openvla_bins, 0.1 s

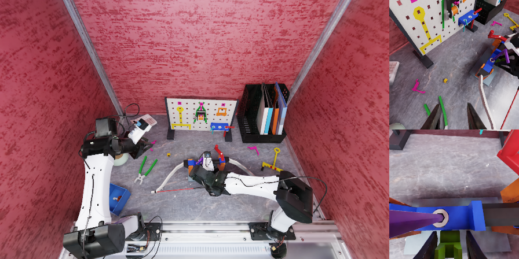R 59 205 850, -7 -14 99, 100 -6 6, 35. L -202 60 702, 54 -1 84, 70 56 -44, 35. Camera 879, 2 -63 -77

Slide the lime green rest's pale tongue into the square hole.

129 128 128 128 128 128 91 128 128 128 128 128 128 89
